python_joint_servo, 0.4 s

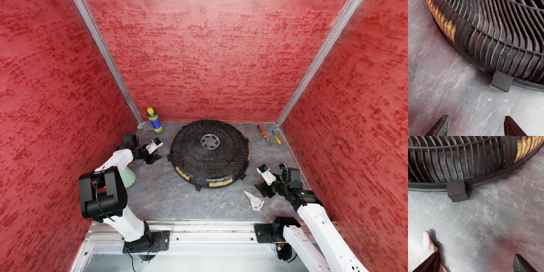R joints -6 45 27 -39 -17 -31, 215 -279 94, 54 23 -81, 49 -87 8, 66. L joints 13 105 70 -30 34 60, 425 305 92, 46 -47 -75, -79 -60 -12, 51. Camera -25 52 797, 63 -4 -77, -6 -100 1
right.servo_j([-0.096, 0.782, 0.474, -0.687, -0.301, -0.542])
right.gripper.move(0.066)
left.servo_j([0.233, 1.830, 1.224, -0.520, 0.601, 1.039])
left.gripper.move(0.051)

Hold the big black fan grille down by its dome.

right.servo_j([0.000, 0.746, 0.517, -0.942, -0.274, -0.623])
left.servo_j([0.201, 2.005, 1.490, -0.903, 0.589, 1.343])
left.gripper.move(0.050)
